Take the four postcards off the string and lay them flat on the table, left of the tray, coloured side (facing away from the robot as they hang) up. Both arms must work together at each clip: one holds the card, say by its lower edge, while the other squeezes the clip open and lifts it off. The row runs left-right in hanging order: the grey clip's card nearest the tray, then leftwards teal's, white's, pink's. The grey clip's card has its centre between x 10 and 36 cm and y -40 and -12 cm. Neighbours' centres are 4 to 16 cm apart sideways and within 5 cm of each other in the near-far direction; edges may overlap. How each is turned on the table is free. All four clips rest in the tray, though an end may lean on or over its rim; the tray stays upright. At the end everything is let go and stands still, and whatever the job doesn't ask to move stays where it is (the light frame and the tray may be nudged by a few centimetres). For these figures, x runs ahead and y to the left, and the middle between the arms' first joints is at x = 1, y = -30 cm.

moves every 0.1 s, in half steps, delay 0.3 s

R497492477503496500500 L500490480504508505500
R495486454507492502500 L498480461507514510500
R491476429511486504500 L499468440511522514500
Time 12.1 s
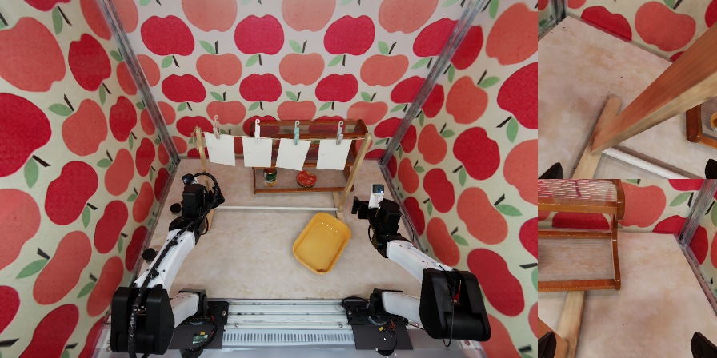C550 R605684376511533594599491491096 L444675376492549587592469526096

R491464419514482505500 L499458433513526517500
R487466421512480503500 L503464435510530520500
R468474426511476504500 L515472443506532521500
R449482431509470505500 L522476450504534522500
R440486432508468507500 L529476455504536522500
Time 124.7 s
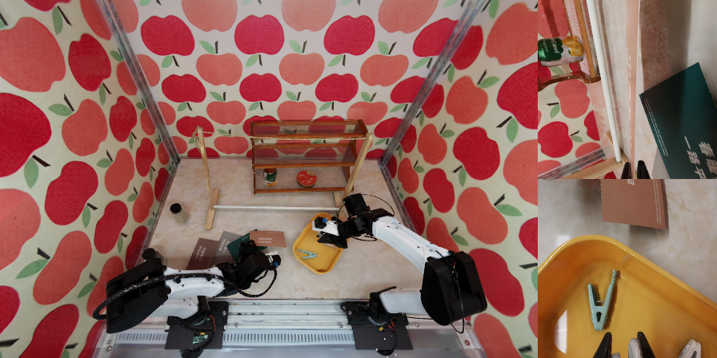C550 R550699339433574505507500600019 L487705339511547588489588454002

R497528490 L495506496502498493499
R497530487 L495508496501498494499
R497528490 L495508496500498493499
R497528490 L496508495
R496524488497496500490 L498506497
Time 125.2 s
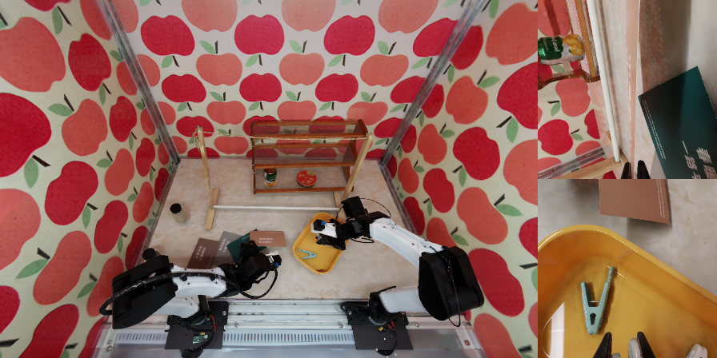C550 R550703339433574505507499600019 L487705339511545589491589456002

R497518487 L499504498
R497512487
R497510487
R499510486
R499510486
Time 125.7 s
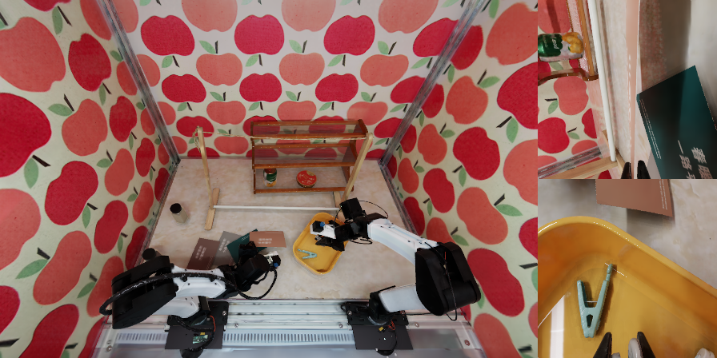C550 R550705340433574505507500600019 L486706339511545589494589455002

R499508486
R498504491
R499502496
hold
hold
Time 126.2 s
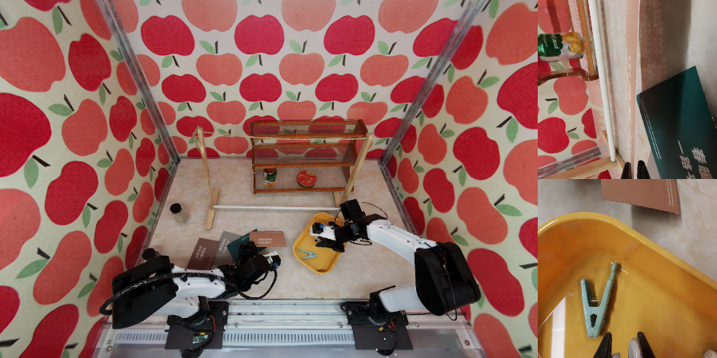C550 R550707338433575504506500600019 L486706339511545589494589456002

hold
hold
R499498498498502501530 L502502499500502503540
R499498498498500501530 L502502499500502503540
R499498498498502501521 L502500499498500501540
L500500500500500500524
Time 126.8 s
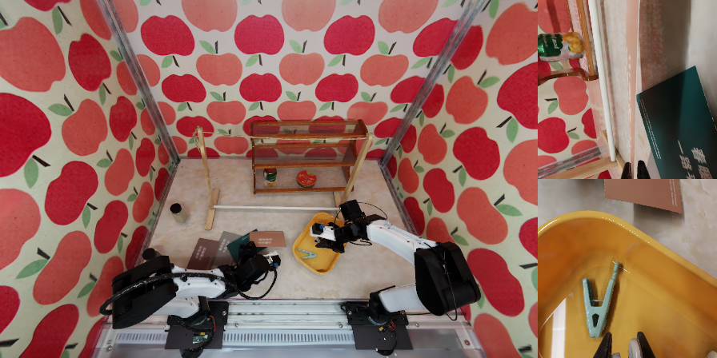C550 R550707338434575503505500600026 L486706339511545589494589455014

L500500500500500500517
L500498500500500500505
hold
hold
hold
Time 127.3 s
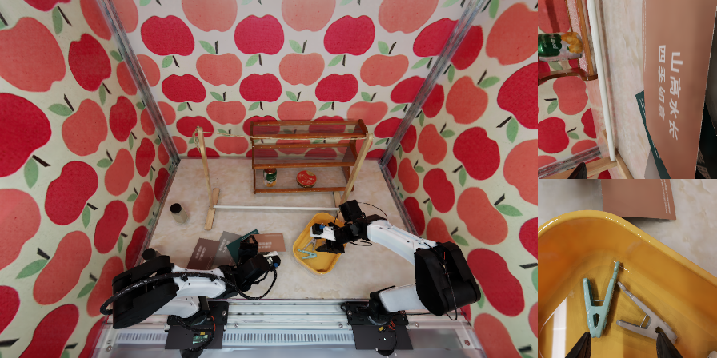C550 R550707338434575503506501600047 L486706339511545589493589455063

R498472501 L487496483
R498448501 L472492464
R498420504 L463482452
R496400505 L452476454
R500402500 L448478462500492507500
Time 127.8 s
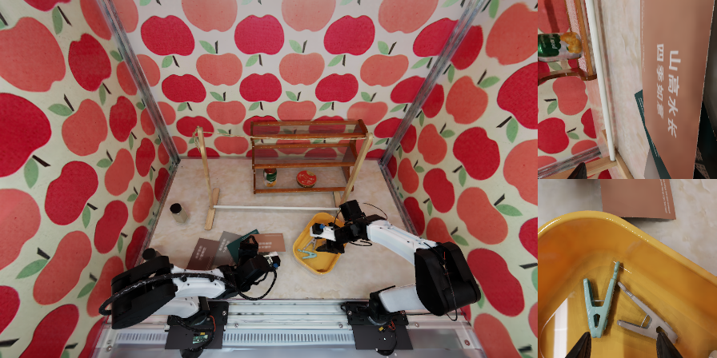C550 R550706338434575503506502600047 L486706337513546588493589455063

R501396492496498498505 L450450471500490510500
R503390488493498498505 L459414479500490510500
R505408486493498498507 L472396494502490506500
R505434484493498498505 L476412501503492508500
R507464480492500496500 L474446502503492513500
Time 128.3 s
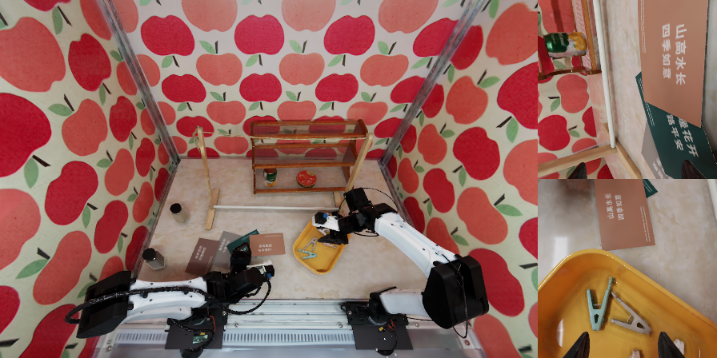C550 R549686340433574505506498600052 L481697329516546587494589454063

R505474484493500498500 L477462503501494514500
R504474492 L485460504502496509500
R502476496 L492466506504496505500
R502478499 L494470505504496502500
R502482499 L495472506504496502500
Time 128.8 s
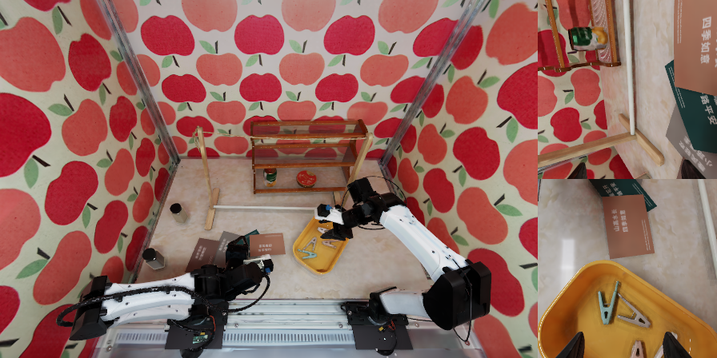C550 R549678339433574503506501600056 L480684328514546588494589454063

R501482502 L496466508
R501482502 L499462508
R500482503 L498464507
R500486503 L498466507
R501492502 L496474505
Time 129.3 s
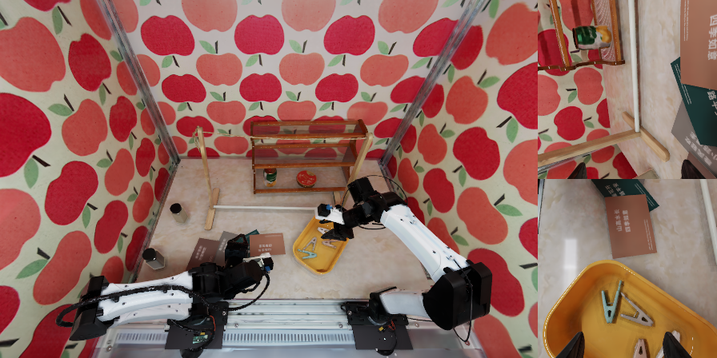C550 R549677339433574502506502600056 L480681329513546588494589454063

L496480505
L496484505
L496484505
L496482505
L498482507
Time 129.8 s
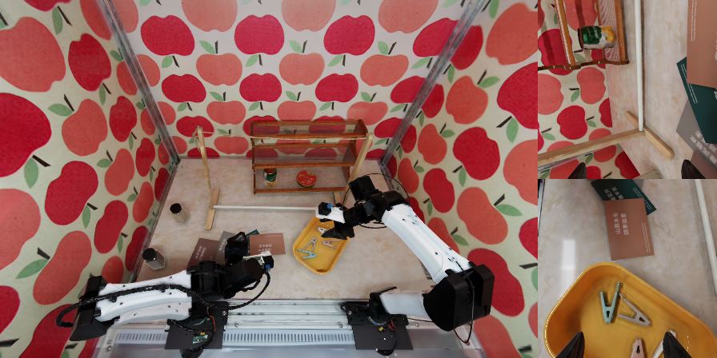C550 R549675339433574503506501600056 L480679329513546588494589454063

L498484507
L496490505
L497494502
hold
hold
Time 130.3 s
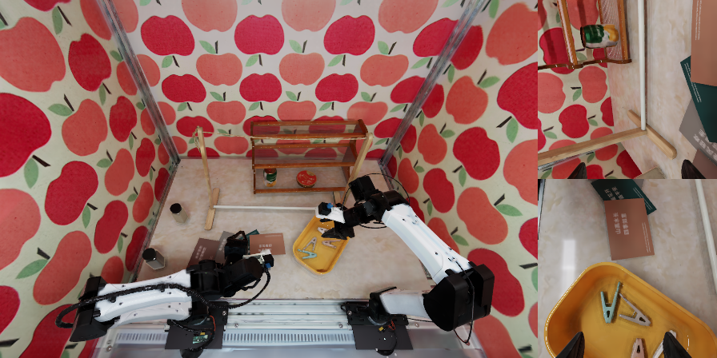C550 R549675339433574503506501600056 L480677329513545588494589455063

hold
hold
hold
hold
hold
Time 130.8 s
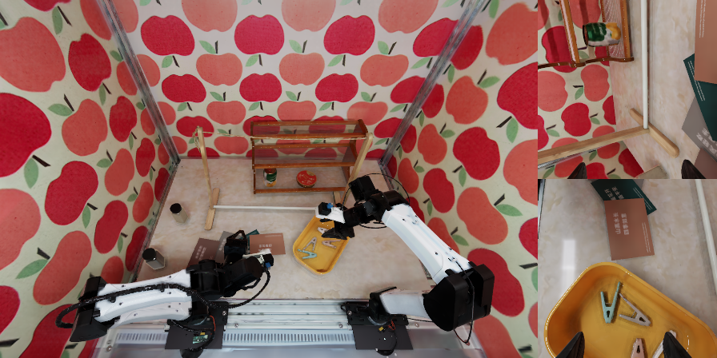C550 R549675339433574503506501600056 L480677330512545589494590456063

hold
hold
hold
hold
hold
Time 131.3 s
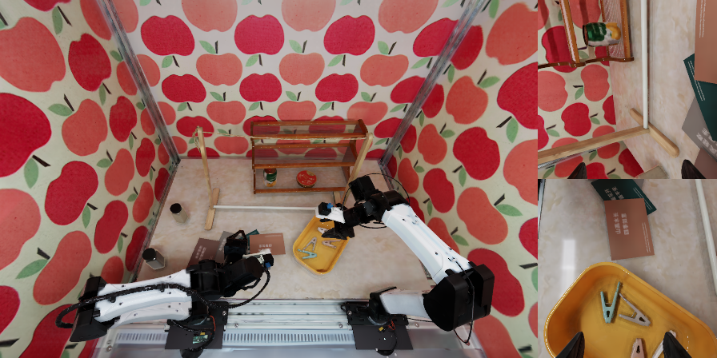C550 R549675339433574503506501600056 L480677330512545589494590456063

hold
hold
hold
hold
hold
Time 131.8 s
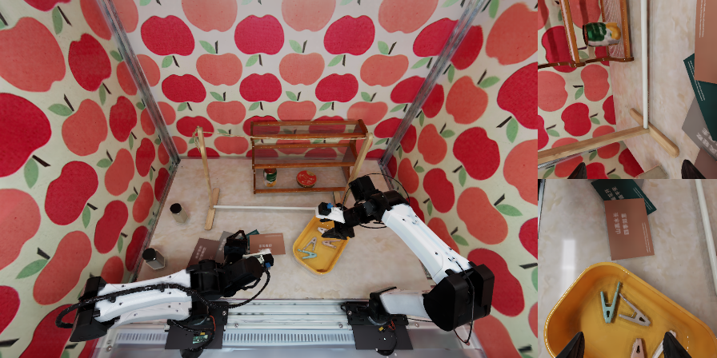C550 R549675339433574503506501600056 L480677330512545589494590456063

done
